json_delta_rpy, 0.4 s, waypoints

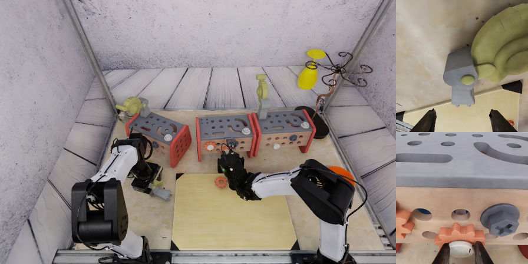R 398 -7 90, 93 8 -35, 8 -100 -2, 26. L 251 285 82, -2 -22 -97, 94 -35 5, 56. Camera -125 94 848, 65 2 -76, 1 -100 -2

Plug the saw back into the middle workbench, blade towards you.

{"right": {"position": {"x": -21.4, "y": 2.7, "z": -0.6}, "rotation": {"roll": -0.7, "pitch": 1.8, "yaw": 0.6}, "grip": 0.11}, "left": {"position": {"x": -1.5, "y": -3.8, "z": -8.7}, "rotation": {"roll": -1.4, "pitch": 0.6, "yaw": 2.2}}}
